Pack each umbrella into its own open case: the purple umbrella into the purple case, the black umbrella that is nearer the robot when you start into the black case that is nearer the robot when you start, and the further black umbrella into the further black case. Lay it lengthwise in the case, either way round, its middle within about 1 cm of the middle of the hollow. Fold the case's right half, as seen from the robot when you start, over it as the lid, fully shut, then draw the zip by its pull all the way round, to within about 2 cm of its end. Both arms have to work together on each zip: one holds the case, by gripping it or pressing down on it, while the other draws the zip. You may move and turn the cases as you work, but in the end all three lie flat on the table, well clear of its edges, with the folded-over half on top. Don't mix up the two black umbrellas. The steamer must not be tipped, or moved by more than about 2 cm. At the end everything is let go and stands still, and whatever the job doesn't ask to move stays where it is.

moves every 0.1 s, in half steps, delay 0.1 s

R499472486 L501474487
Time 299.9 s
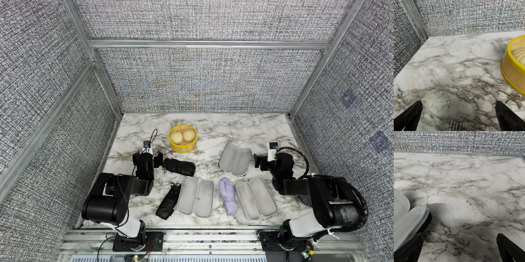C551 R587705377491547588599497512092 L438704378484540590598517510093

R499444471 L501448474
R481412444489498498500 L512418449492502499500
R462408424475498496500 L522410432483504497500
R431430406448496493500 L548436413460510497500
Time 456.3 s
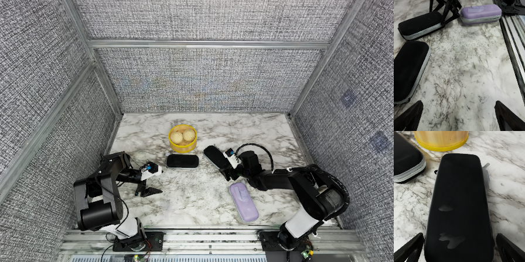C551 R536711367447563557571496570091 L460699332581559503503501400091

R499438496
R507454482488500494500
R511464472484502492500
R525488429465512483500
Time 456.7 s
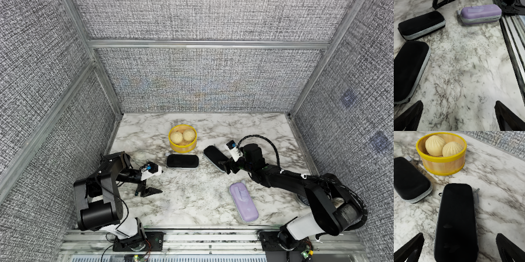C551 R535698368446559560571494570091 L460699332581559503503501400091

R540510392448522473500
R550530359435530466500
R562544345427536462500
R576554340424542457500
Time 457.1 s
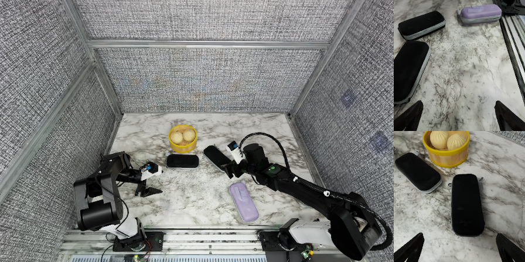C551 R537692353456573552576501564091 L460699332581559503503501400091

R584554337422546455500
R588548336423546452500
R591538334426548453500
R587532352435544456500
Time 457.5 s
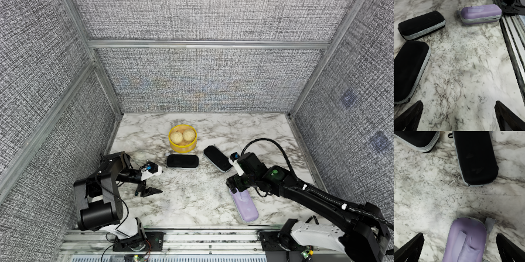C551 R543695333473591533585506552091 L460699332581559503503501400091

R581524366442538458500
R565518410459528468500
R550510443473520477500
R537508466483512483500
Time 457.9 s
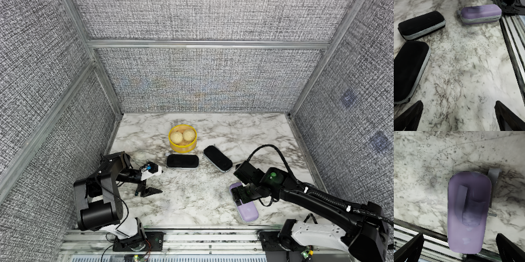C551 R550697318489598515593505537091 L460699332581559503503501400091

R525506474488506487500
R521506477489504488500
R519506481490502490500
R515504484493500490500
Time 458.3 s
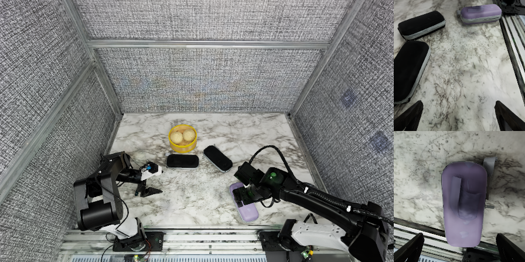C551 R552698316492599512594503533091 L460699332581559503503501400091

R512504489494500492500
R507504492496500495500
R503504498
hold
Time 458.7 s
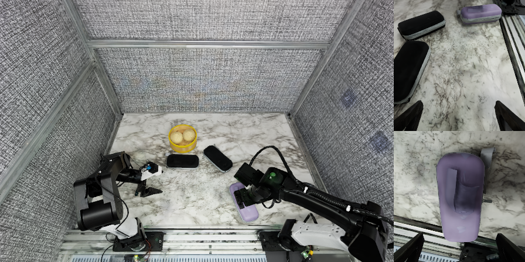C551 R554698314496600509594501533091 L460699332580559503503501400091

hold
hold
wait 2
R502530499488504497500
R502558496475508493500
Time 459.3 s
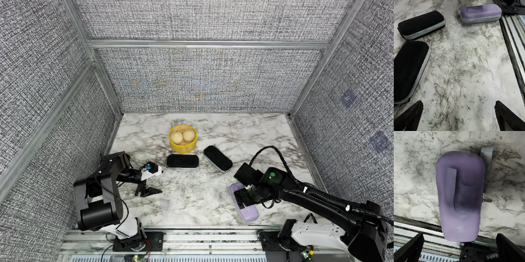C551 R554698314496600508595501533091 L460699332580559503503501400091

R501560494475508493500
R500562493483504497500
R497554492492500503500
R496554495496500505500
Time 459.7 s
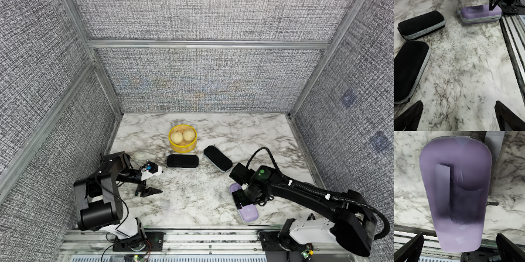C551 R554707314502600498596499529091 L460699332580559503503501400091

R498550497
R496536501
R496530501
R497528500
